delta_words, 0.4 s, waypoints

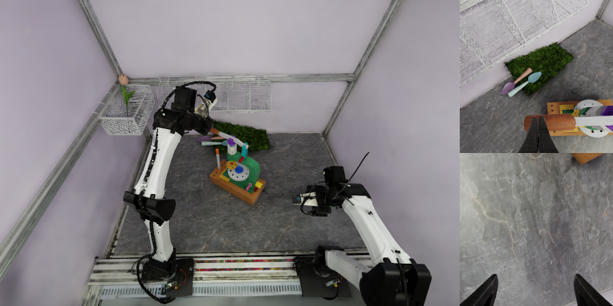R 335 757 340, -18 94 29, 0 -30 96, 76. L -86 509 570, 37 65 67, 82 12 -57, 0. Camera 888, 0 78 63, 100 0 0

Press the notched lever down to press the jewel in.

R right 0 L right 1 down 13 away 1 cw 1
